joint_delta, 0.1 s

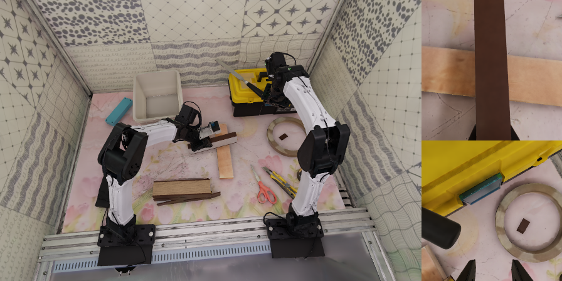R joints 11 110 109 -68 15 34, 441 -273 214, 37 -19 -91, -46 -89 0, 35. L joints -31 117 74 -18 28 42, 358 -4 54, 12 -63 -76, -98 -18 -1, 22. Camera -158 9 920, 52 -2 -85, -4 -100 0

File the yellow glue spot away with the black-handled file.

R529512585470488380501 L500500500500500500478
